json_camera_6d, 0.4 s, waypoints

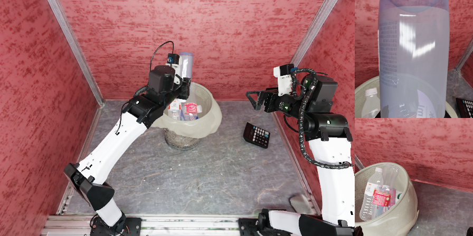R 291 -90 636, -43 -44 79, 90 -18 39, 89. L 22 -142 670, 42 -51 75, 91 20 -37, 43. Camera 880, 0 -63 -78
{"right": {"position": [0.291, -0.090, 0.636], "rotation": [0.025, -0.882, -0.470, 0.905, -0.181, 0.386], "gripper": 0.089}, "left": {"position": [0.022, -0.142, 0.670], "rotation": [-0.038, -0.837, -0.546, 0.906, 0.202, -0.372], "gripper": 0.043}}

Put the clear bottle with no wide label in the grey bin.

{"right": {"position": [0.291, -0.082, 0.650], "rotation": [0.026, -0.905, -0.425, 0.895, -0.168, 0.412], "gripper": 0.090}, "left": {"position": [0.008, -0.168, 0.703], "rotation": [-0.082, -0.779, -0.622, 0.899, 0.212, -0.384], "gripper": 0.000}}
